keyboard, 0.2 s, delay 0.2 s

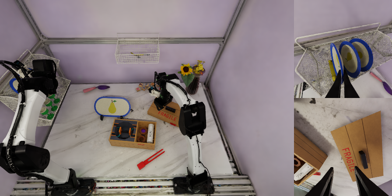R 95 755 545, -8 100 3, 71 4 70, 48. L -539 495 483, -84 41 37, 40 0 92, 4. Camera 881, 0 77 63, 100 0 0

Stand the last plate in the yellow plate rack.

R> d17 f14 w4 i1 q1 x3 L> z22
